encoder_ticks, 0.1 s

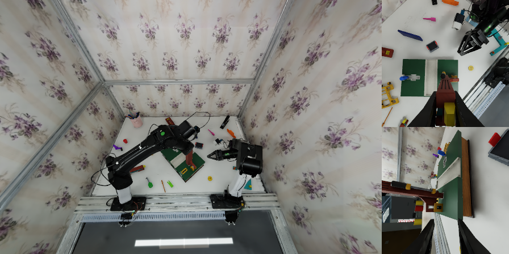R joints -15 106 57 -72 -67 -53, 258 -209 105, 4 95 -32, 34 -31 -89, 35. L joints -60 109 126 -78 -5 -11, 232 -70 284, 32 -37 -87, -75 -67 1, 24. Camera -128 -71 883, 65 -1 -76, -2 -100 0
1883,3259,2695,1232,1282,1443,35,1362,3285,3481,1164,1989,1922,24

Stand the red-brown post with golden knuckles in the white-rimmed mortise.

1883,3259,2695,1232,1282,1443,36,1360,3270,3454,1183,1986,1916,0
